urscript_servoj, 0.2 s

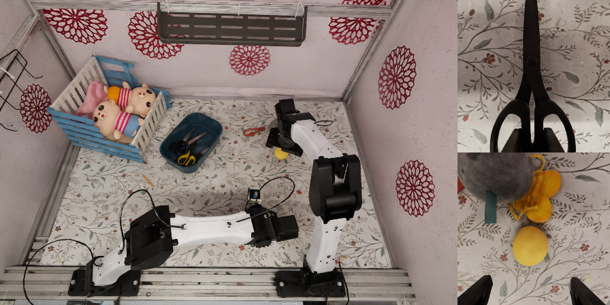R joints 9 115 90 -49 9 28, 444 -259 87, 30 -11 -95, -34 -94 0, 79. L joints -78 130 108 -64 -22 -76, 154 -127 62, 37 1 -93, -3 -100 -3, 20. Camera -107 -39 918, 53 -2 -85, 0 -100 2
servoj([0.1593, 2.0154, 1.5710, -0.8500, 0.1514, 0.4835]) # right
rq_move(39) # right
servoj([-1.3646, 2.2708, 1.8800, -1.1131, -0.3837, -1.3297]) # left
rq_move(201) # left

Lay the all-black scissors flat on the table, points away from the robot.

servoj([-1.4086, 2.3308, 1.8948, -1.1150, -0.4300, -1.3929]) # left
rq_move(255) # left
